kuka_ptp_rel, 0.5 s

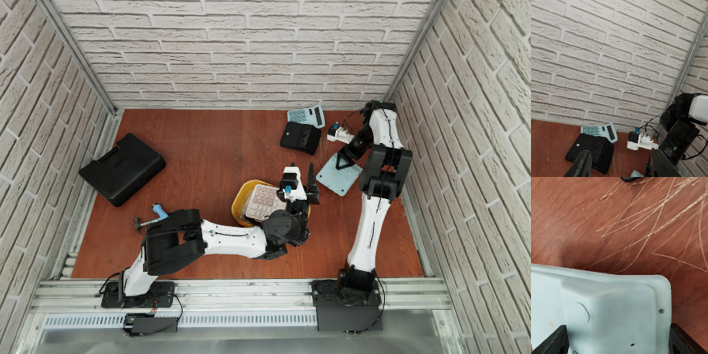R joints -13 141 127 -85 -17 -63, 440 -354 60, -9 32 -94, 74 -61 -28, 77. L joints -76 123 79 70 -65 6, 268 -160 288, 97 -16 18, -21 -93 30, 45. Camera -122 -48 911, 50 -2 -86, -1 -100 2

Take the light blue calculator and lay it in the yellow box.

R: PTP_REL {A1 2.77, A2 -16.44, A3 -12.56, A4 10.72, A5 -17.21, A6 42.59}
R: GRIP(59.5)
L: PTP_REL {A1 0.01, A2 -0.10, A3 -0.16, A4 0.06, A5 0.01, A6 -0.02}
L: GRIP(44.1)
